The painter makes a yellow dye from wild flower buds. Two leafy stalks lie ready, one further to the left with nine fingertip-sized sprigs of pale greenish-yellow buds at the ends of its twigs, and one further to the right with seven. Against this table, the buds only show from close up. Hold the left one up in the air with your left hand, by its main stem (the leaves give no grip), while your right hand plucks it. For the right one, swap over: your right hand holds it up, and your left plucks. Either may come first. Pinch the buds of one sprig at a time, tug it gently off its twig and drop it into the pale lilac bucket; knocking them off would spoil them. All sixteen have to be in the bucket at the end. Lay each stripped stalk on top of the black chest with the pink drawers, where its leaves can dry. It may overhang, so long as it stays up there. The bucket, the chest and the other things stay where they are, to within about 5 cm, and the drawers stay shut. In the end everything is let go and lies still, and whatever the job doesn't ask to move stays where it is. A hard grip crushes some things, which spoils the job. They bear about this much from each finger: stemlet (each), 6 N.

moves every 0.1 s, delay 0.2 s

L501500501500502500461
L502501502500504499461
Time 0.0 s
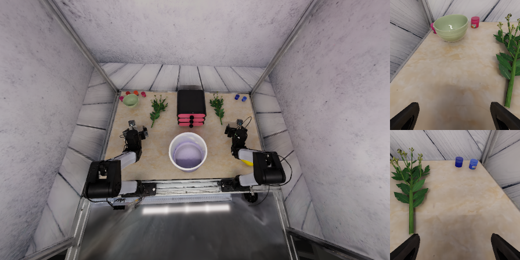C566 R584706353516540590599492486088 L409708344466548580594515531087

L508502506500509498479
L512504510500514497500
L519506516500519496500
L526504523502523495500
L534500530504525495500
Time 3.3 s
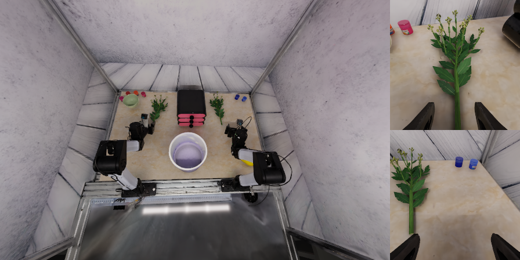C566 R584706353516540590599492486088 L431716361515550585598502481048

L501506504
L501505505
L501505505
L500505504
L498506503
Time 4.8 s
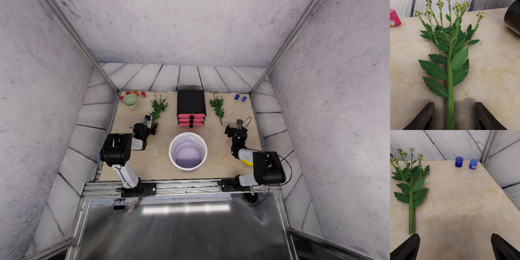C566 R584706353516540590599492486088 L434724364518550585598502479048

L496513498499497500500
L496515497498497500500
L496517496497497500500
L500500500500500500500
L500500500500500500500
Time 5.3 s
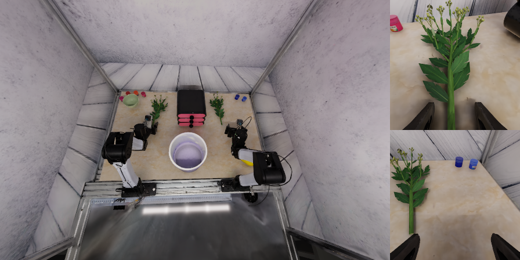C566 R584706353516540590599492486088 L434724365518545587598503479048

hold
hold
L499501499499499500460
L499501499499499500460
L499502499499499500471
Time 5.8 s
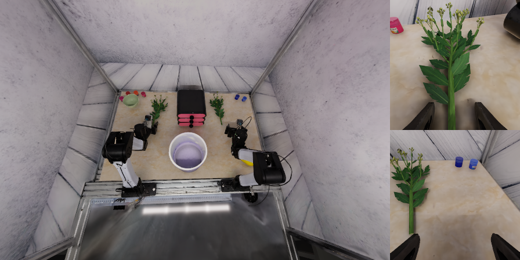C566 R584706353516540590599492486088 L434724366518544588598503479039

L499502499499500500492
L499501499499499500494
L499501499499499500494
L499501499499499500494
R496497498500498500460 L499495499
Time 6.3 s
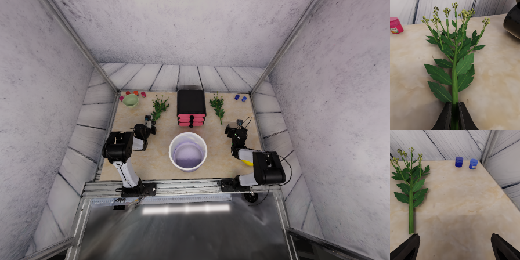C566 R584706353516540590599492486088 L435724366518544588598503479007

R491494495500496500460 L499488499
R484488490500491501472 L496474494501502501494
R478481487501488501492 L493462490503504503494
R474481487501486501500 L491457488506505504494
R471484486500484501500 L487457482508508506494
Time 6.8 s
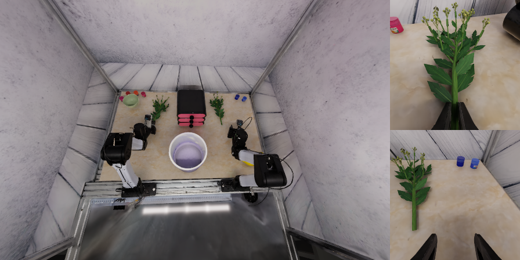C566 R583704351514540591599493488044 L435721365518546587598503478007

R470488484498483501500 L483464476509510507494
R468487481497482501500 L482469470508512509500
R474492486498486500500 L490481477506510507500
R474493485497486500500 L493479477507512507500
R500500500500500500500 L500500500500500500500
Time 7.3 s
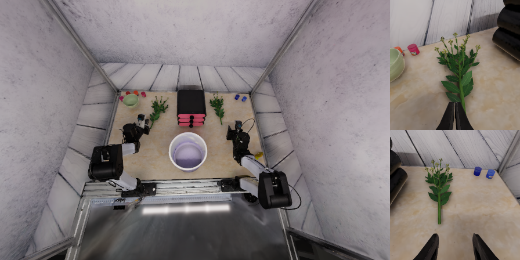C566 R573694346496537593600496506042 L428705359521538590595513473000

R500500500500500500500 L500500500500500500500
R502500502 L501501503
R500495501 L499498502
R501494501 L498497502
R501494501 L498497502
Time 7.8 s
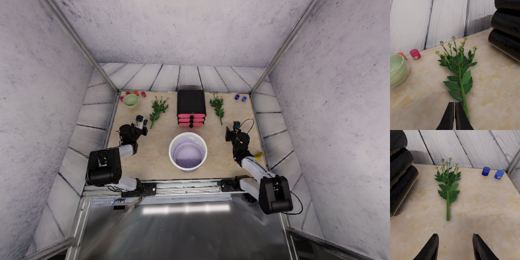C566 R570695344491539592599496512042 L428703357523537590594517469000

R500494501 L499501503500499499540
R501495501 L501504505499498498540
R501495501 L504513508495496496533
R501495501 L507519510493495495509
R500495501 L505518510493495495505
R501496501 L503517508493495495500
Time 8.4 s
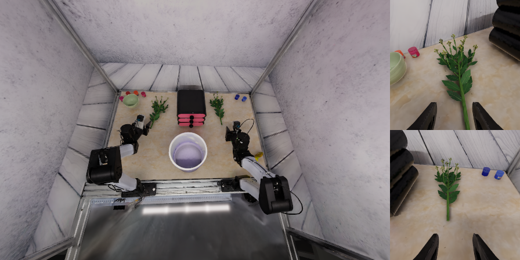C566 R570694344491539592599496512042 L429705358523539589594514470045

R501498501 L501514507494495496500
L502513507495495496500
L502513506495496496500
L501512505495496496500
L500510504496496497500
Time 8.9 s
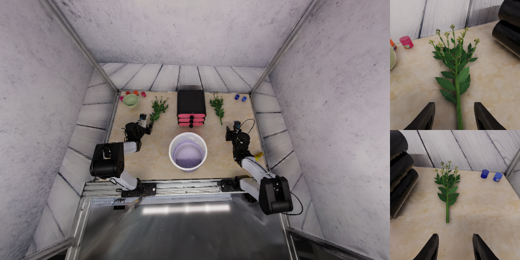C566 R570693345491537593599496511042 L431711360521544587596508473047

L501509504496497497500
L502510504496497497500
L501510504496497498500
L501507502497498498500
L499505502
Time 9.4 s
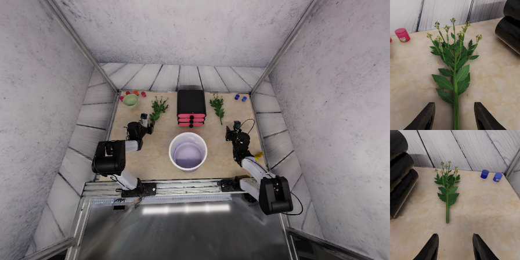C566 R570693345491537593599496511041 L432714362520547586597504475047

L499503501
L499503502
L499503501
L499503501
hold
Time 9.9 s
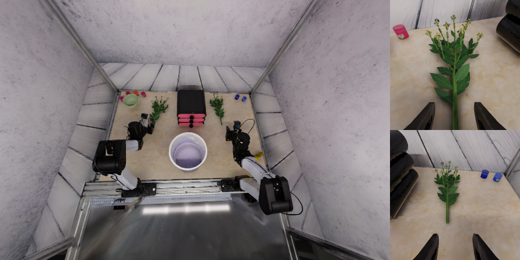C566 R570693345491537593599496511041 L432715362520549585597502476047

hold
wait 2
L500503500
L500506500
L500505500
L500503501502499501500
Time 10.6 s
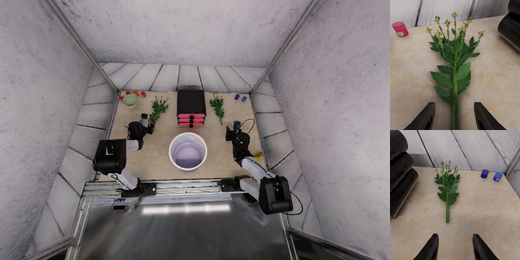C566 R570693345491537592599496511041 L432716362520549585597502477047

L500502501
hold
L501504499
L501505499
L501507498
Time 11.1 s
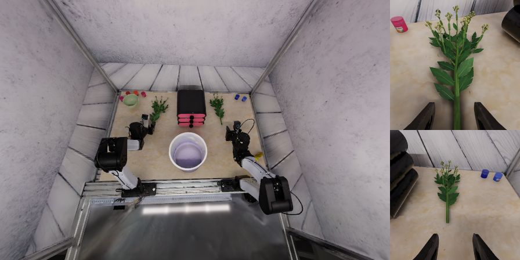C566 R570693345491537592599496511041 L431719362518550584597502478047

L502506498
L501506498
L501506497
L502507497
L502508497
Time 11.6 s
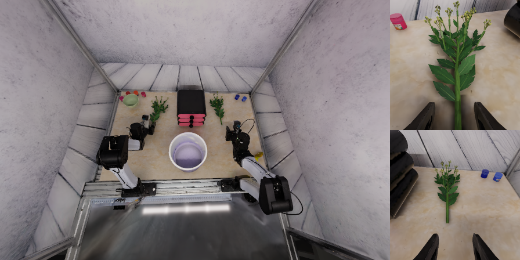C566 R570693345491537592599496511041 L431722363518550585597502478047

L501507497
L502507497
L502507496
L502508496
L502510495
